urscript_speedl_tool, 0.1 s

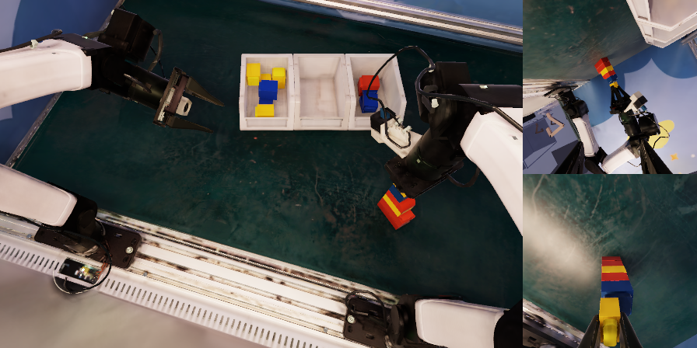R 253 570 260, 4 100 7, 87 -6 50, 15. L -95 531 378, 89 40 -21, 39 -45 81, 49. Camera 699, -1 90 44, 100 1 0

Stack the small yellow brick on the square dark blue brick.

speedl(in_tool([-0.001, 0.002, 0.012, 0.05, -0.05, 0.18]), a=5) # right
rq_move(255) # right
speedl(in_tool([0.000, 0.000, 0.000, 0.00, 0.00, 0.00]), a=5) # left
rq_move(124) # left
